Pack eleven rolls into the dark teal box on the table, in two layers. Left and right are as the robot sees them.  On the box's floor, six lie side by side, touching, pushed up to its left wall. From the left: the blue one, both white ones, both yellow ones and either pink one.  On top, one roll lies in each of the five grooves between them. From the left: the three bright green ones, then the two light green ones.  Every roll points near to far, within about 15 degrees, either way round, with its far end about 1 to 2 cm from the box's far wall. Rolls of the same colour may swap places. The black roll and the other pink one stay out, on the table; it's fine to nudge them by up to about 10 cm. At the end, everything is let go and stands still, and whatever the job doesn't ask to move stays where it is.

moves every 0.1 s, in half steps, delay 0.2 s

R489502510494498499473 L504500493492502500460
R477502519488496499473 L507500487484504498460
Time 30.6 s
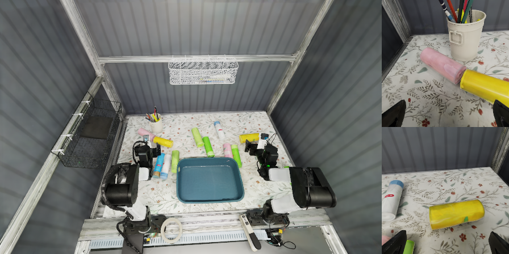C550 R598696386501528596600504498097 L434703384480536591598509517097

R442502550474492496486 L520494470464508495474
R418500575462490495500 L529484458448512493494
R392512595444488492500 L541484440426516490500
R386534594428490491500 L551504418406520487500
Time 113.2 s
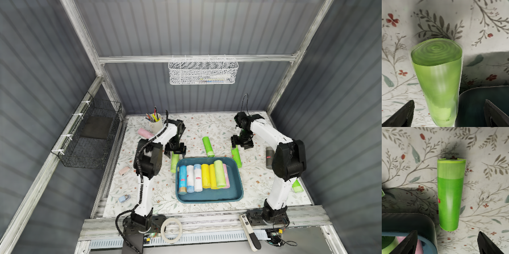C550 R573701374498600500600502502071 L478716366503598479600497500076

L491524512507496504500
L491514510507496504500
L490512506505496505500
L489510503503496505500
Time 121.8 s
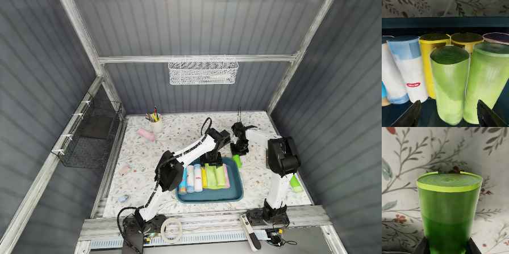C550 R573722375498600500600502501037 L524698342502599488600499505071

R504484501 L330482555547498501500
R506470501 L337494569551500500500
R508426502 L347498571553504501500
R508384508 L351498570555508501500
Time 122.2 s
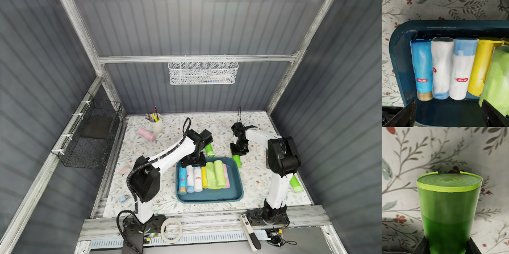C550 R573722374499600499600501501037 L496694343498600503599501511071

R499352506 L349494570557510502500
R492340492 L347492571557510504500
R454364454502496500490 L362490569554510505500
R420396425 L375488566550512506500
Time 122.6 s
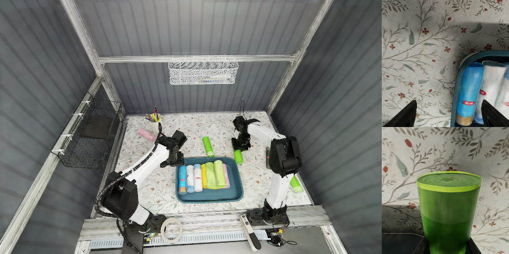C550 R574706378498600500600502500037 L470696348498598522599499513071

R379438396496496499490 L412488557542514506500
R364462392 L441484549533514506500
R361474396502504500490 L476484539526514504500
R364480399501508502490 L492484531522512501500
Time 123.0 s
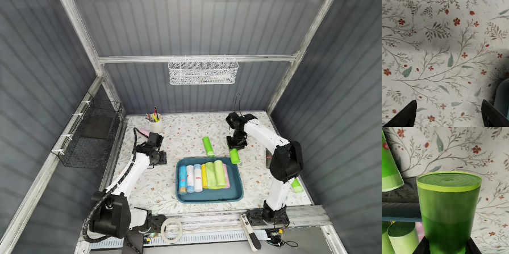C550 R556696366499600498600501507037 L451697353495593536599500514071

R364482401503510503490 L496486524518508500500
R363484404503512503490 L495486519516504500500
R368484416503514503490 L496486517514504501500
R376490426503514503490 L496486517512502501500
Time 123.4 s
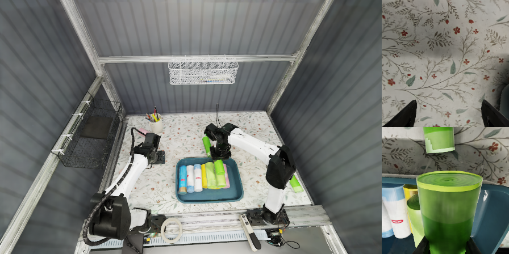C550 R533696348500600498599501510037 L451697354496592539600500509071

R414494448501514502490 L497488514510502500500
R443492463501512502490 L498492510508500500500
R473488483502510500490 L499496506
R487488493502508500490
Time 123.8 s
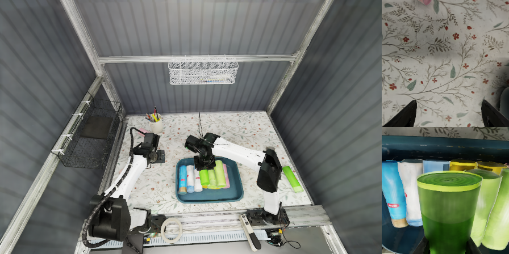C550 R516696337499600499600501509037 L451695356496590544600500508071

R494488499502506500490
R497490497
R496490499
R494490499
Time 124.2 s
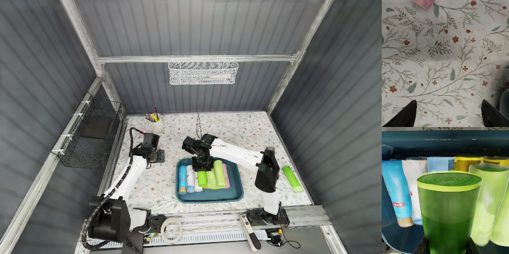C550 R515696337499600498600501505037 L451695357497589545600500508071

R494490499
R496494499
hold
hold
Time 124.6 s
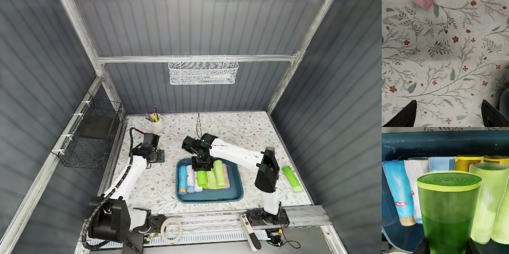C550 R514695337498600499600502504037 L451695357497589545600500508071

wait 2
R501510504
R500520508
R499548512
R501574515
R503582513
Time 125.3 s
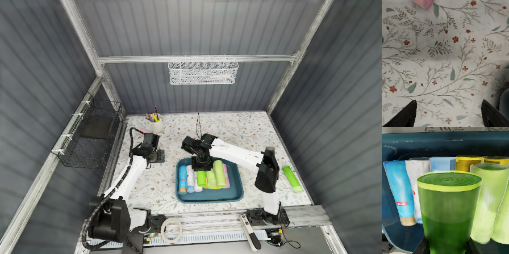C550 R514696337498600500600502504037 L451695357497589545600500508071

R499574512
R499554514
R501542515503500505490
R503528513
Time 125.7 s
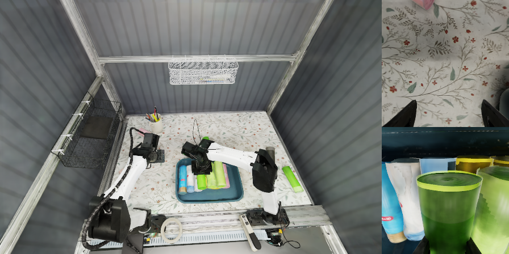C550 R515707336500600498600500504037 L451695357497589545600500508071

R503520511
R504512509
R506510508
R508510508
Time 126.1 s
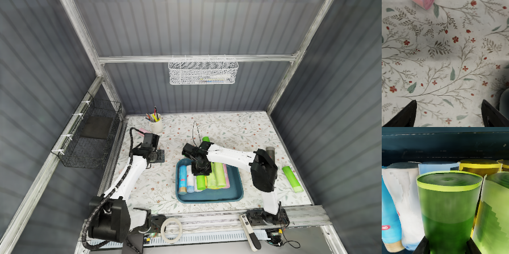C550 R514709337499600499600502504037 L451695357497589545600500508071

R509510506
R507508506
R503504503
hold
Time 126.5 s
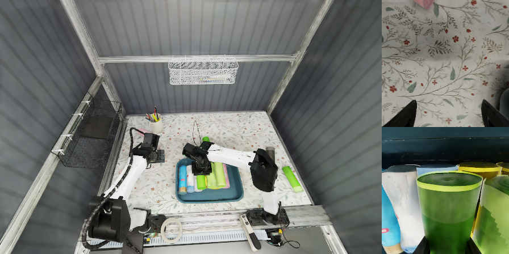C550 R515710338499600499600501504037 L451695357496589545600500508071

hold
hold
hold
R500500500500500500514
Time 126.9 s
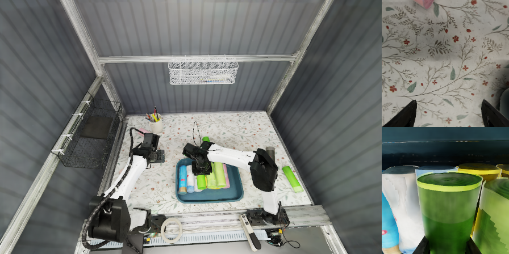C550 R515711338499600499600501504037 L451695357496589545600500508071

R500500500500500500514
R500500500500500500513
hold
hold
hold
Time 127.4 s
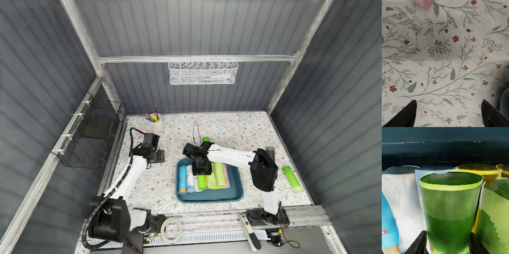C550 R515711338499600499600501504050 L451695357496589545600500508071

R500484500
R500470500
R504430499502500499500
R506392501504498499500
R544386498509496496520 L513500505
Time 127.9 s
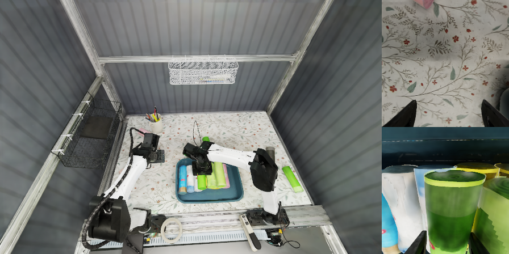C550 R515709338499600499600501504050 L451695357496589545600500508071

R584398492513494491520 L526500511
R642436485514492485511 L564502526504498499500
R672468489516492485500 L597498540508496500500
R686492490518492484500 L630496557514490501500
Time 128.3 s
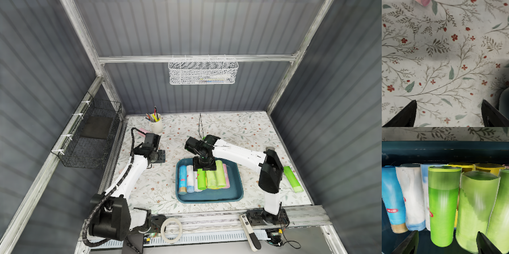C550 R523695338500600505600499506069 L454697357497590543600500508071

R673498499521490489500 L643492570518484500500
R661500507525486492500 L648492578521480499500
R659502508524484494500 L645490579523478497500
R661502509523484491500 L646492577523476499500
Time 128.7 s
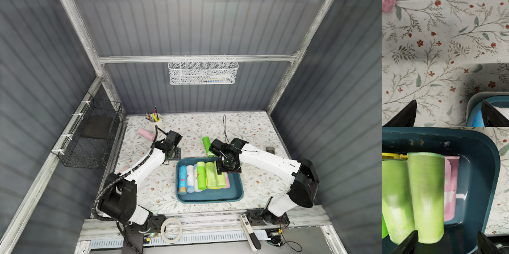C550 R556695335509599511599490507070 L479699365497590544600501505071

R661502509523482489500 L647492573521478499500
R659504508523478489500 L648496569518478500500
R659506506522476487500 L641500562516480502500
R659508506520472484500 L625504551514480503500
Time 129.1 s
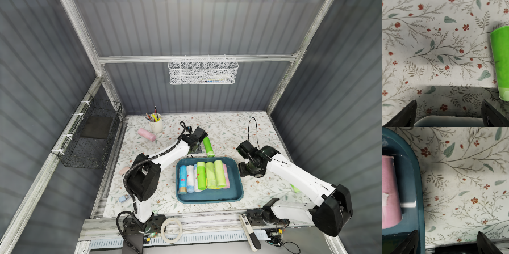C550 R585697335513597520599485505070 L506699377495585552599499511071

R656506512520468484500 L609506541511482507500
R651508514518464486500 L570506525506484508500
R648506520520458486500 L540506514504488509500
R633504529522454487500 L504506499501490511500
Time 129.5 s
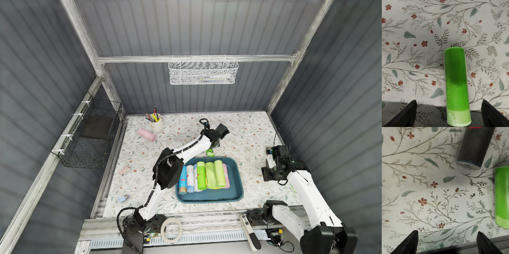C550 R615700331522594525598478500070 L529700387495582557598495517071

R623500536526452486500 L493504496501494511500
R588496542524456487500 L491504494500496510500
R562490542523462489500 L495504495500498508500
R531480541521470489500 L499504496502498507500
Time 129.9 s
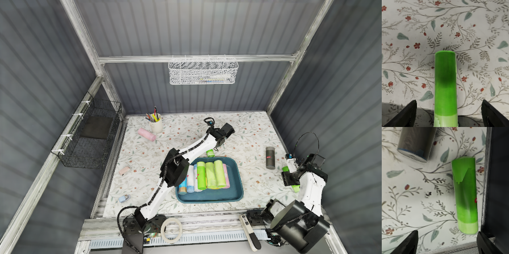C550 R637704329521593530597476506070 L530700388491582557598497520071

R514476536518478492500 L497506495502498507500
R506478532516486496500 L499506496502498507500
R504480528513490497500 L499508496
R504482524513494499500 L499506498
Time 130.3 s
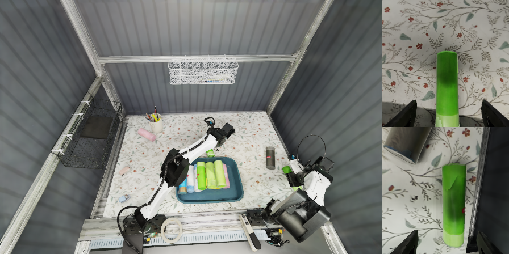C550 R640704332521591536595472516070 L530700388489581558598498521071

R505482522511496499500
R503482519511496499500 L500496502
R505486514507498498500 L501496502
R502492509 L502496500
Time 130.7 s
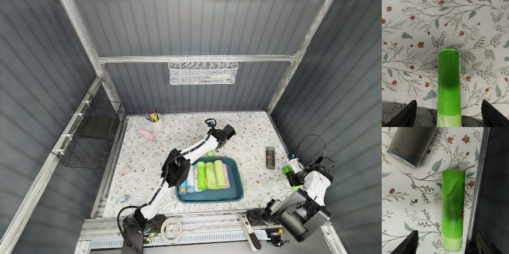C550 R641703333520590539594471517070 L530701387487581557598501521071

R501496502 L502496500
hold
hold
hold
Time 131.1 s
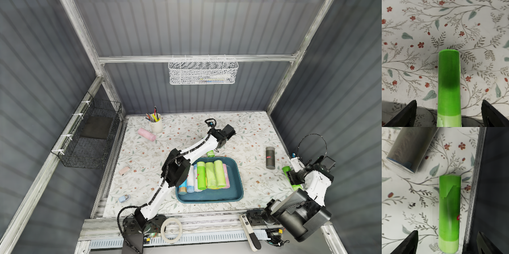C550 R641702335521589541594470517070 L530701387487581558598500521071

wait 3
L501512504
L501526506
L499562514
L495600521
L494614523
L496608526
L496580524
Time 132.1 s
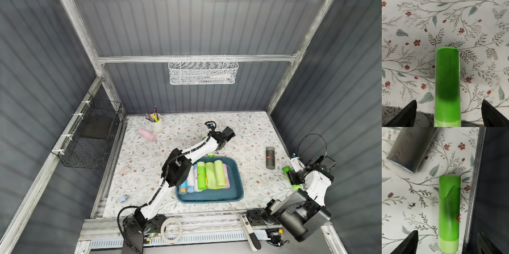C550 R641702335521589541594470517070 L530711388487581557598501521071

L497558522
L500536516
L499526512
L494524507
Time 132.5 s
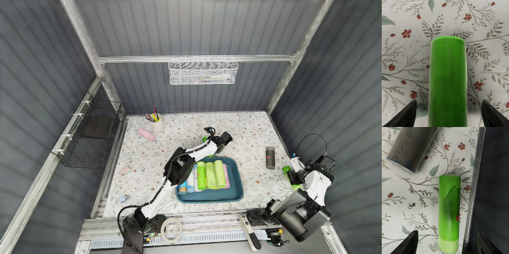C550 R641702335521589541594470517070 L530719390488580558598499522071

L491524504
L489524501
L489526501495502503500
L489522501
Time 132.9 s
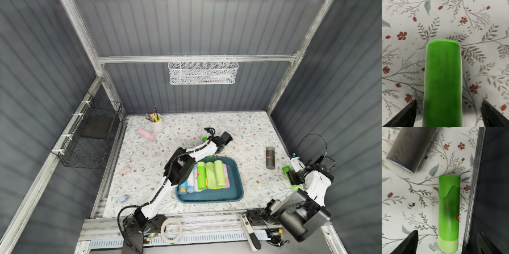C550 R641702334521589541594470517070 L531720391489580559598498521071

L496516501
L499508498
L502500499
L502498499
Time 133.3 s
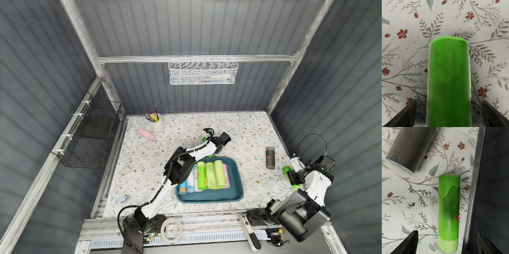C550 R641702334521589541594470517070 L529723391487581558598500521071

L504496499
L502496499
L502496500
L502496500
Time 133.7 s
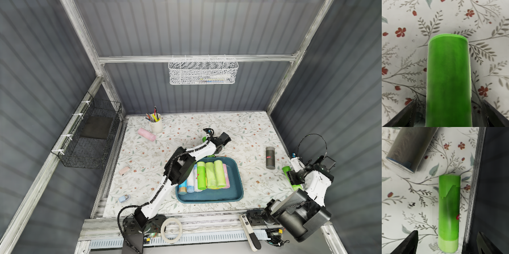C550 R641702334521589541594470517070 L529723391488581557598500521071

L502496500
L502496500
L502496500
L502496500
L502496500
L502496500
L500496500
L500496500
L500496502
L500496502
R504512501 L500496500500500498460
R508524502 L502496500500500498460
R521560507 L502496500500500498460
R529594507 L502496500500500500463
R530606505 L502496500500500500465
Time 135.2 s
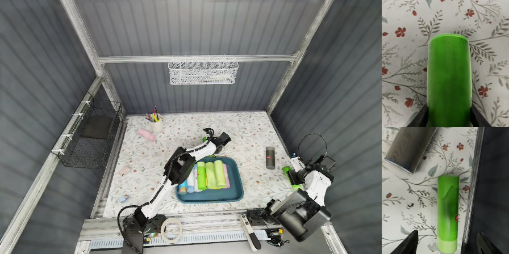C550 R643703335522588541594469516070 L529723391488581557598500521036

R531588510 L502496500500500500465
R531558516508496494500 L500496502500500500465
R527544517510496494500
R513530514507496496500 L500484498
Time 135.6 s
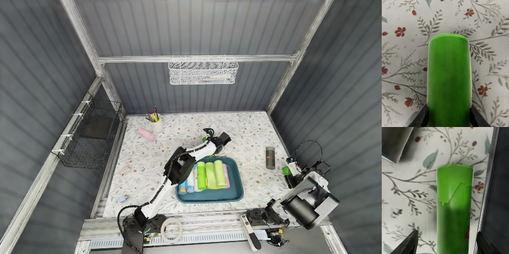C550 R646718335520590538595472517070 L529723391488581557598500521036

R504520509506498499500 L501470496
R495514505 L501430494
R491516502 L500394492
R488518499 L500380492
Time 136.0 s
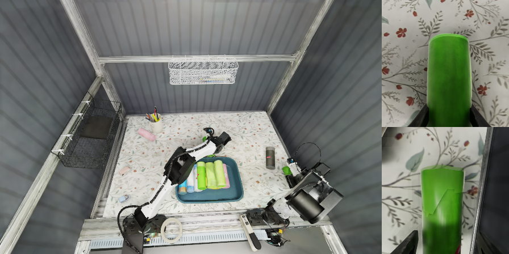C550 R650720336523589540593468516070 L529721391487582556598501521036

R486518497 L499380489
R486516497 L493390471502502499490
R492510498 L488400458500504500490
R498504500 L468414414500508500490
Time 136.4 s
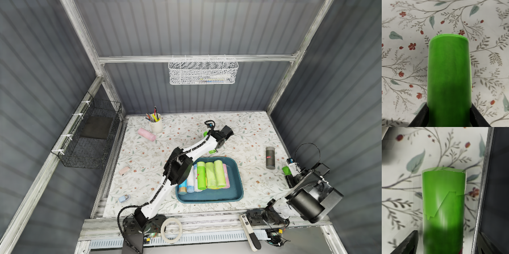C550 R648721336521589541594470517070 L530706392488581557598500521036

L450426378500510500490
L430450351500512500490
L435458354506512493490
L436472359509510490490
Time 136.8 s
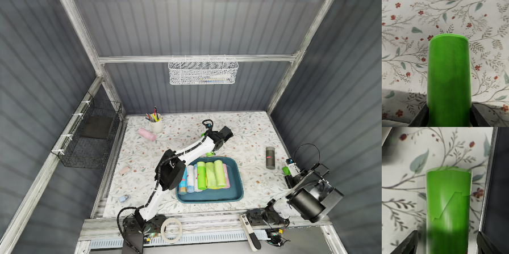C550 R648722336521589541594470516070 L521697374488583554599504515036

L435482361509510490490
L439488372511508490490
L439492380510506492490
L451502416510502494490
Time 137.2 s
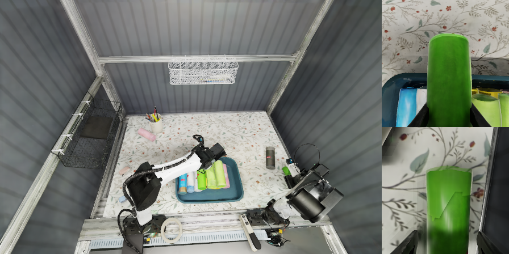C550 R648722336521589541594470516070 L510694348494583555600503507036

L458516444509500496490
L471544485507496498490
L480568505506496499490
L494574515507496498490
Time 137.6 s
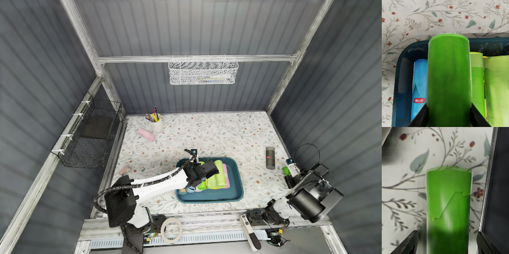C550 R648722336521589541594470516070 L503696336498583556600501503036

L502574517509498496490
L506562516507498498490
L509548515507498498490
L507526514509498498490
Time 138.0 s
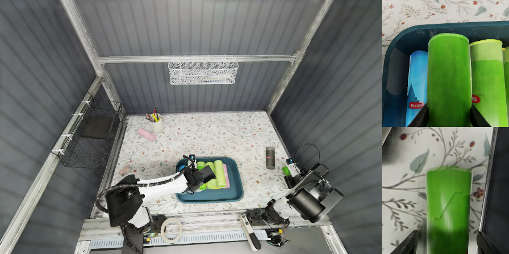C550 R648722336521589541594470516070 L502708336497583556600501504036

L501514511507498498490
L494510507506498501490
L492508506506498501490
L491508504
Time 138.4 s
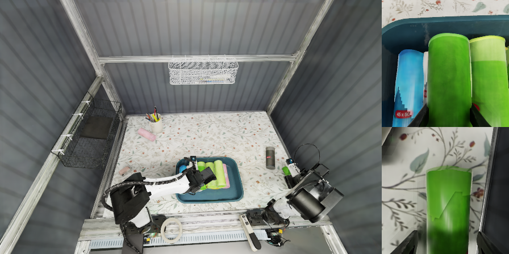C550 R648722336521589541594470516070 L504710337499582557600498504036

L491508504
L491508504
L493504502
L495502503
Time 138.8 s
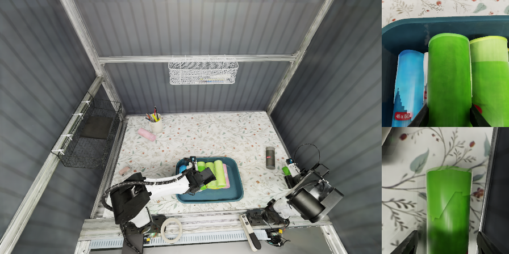C550 R648722336521589541594470516070 L504711337499581558600498504036

L496502501
hold
hold
hold
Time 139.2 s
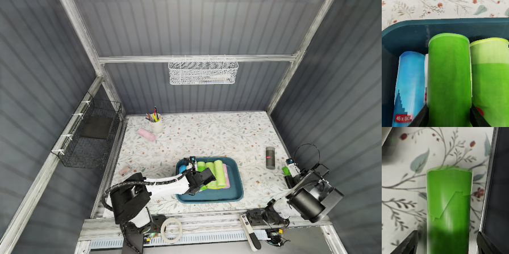C550 R648722336520589541594471517070 L503711338499581559600498505036

hold
R500500500500500500460 L498500500498500501514
R500500500500500500460 L498500500500500502514
R500500500500500500460 L499500498500500502513
R500500500500500500465
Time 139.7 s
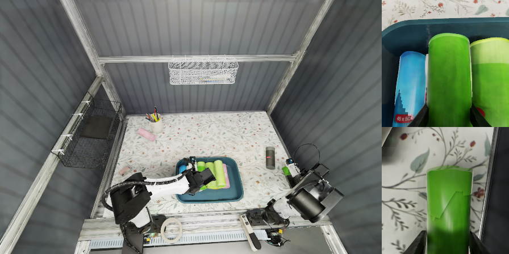C550 R648722336520589541594471517036 L503711338498581559600499505048

R500500500500500500468
R500500500500500500468
R500500500500500500468
R500486498 L500486498
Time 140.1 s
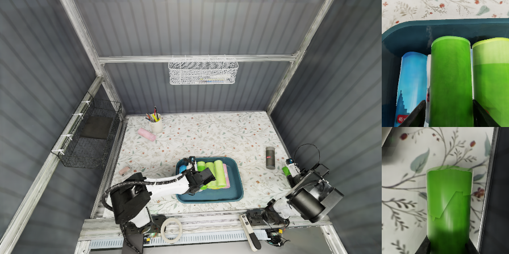C550 R648722336520589541594471517033 L503711338497581559600499505049

R500470498 L500470500
R500442498 L496430501496500499500
R504412501 L494394501
R503400505503500495490 L459386506493500496521
R492408500 L420402509488500497521
R449410491499502504490 L365450514483502504510
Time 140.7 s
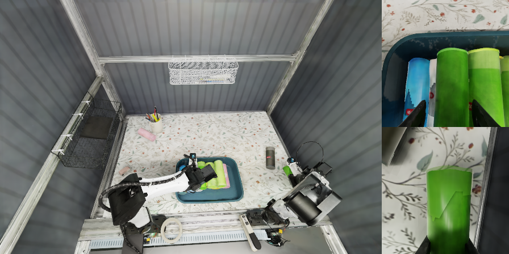C550 R648713336520589541594471517033 L503699339498580560600498506059

R417400486498502508490 L342484513480506505500
R377404490500504510490 L334510513478512505500
R350422490499508512490 L340518512479516503500
R328460487496512517490 L354514516480522499500
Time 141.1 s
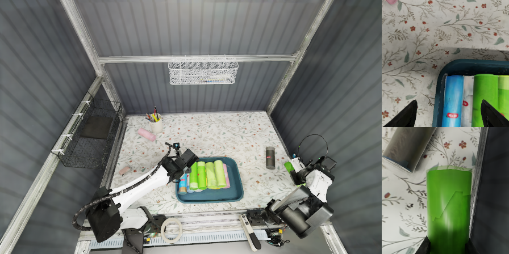C550 R638699335519589542594471519033 L476692345493584554599499515070

R329482483493520519490 L363512520482526498500
R340492481494528515490 L381510522486528497500
R350496482495536513490 L398508522489530495500
R359492488500544510490 L437504524496532493500
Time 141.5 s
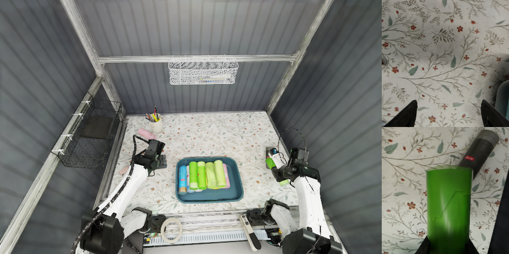C550 R605694335508591541593479530033 L446694348489589544598503520070

R364486500504550509490 L464492528502528492500
R360476515512552511490 L496480526508526494500
R354472524517550514490 L510476525512520495500
R345470526518544517490 L514478520512514495500
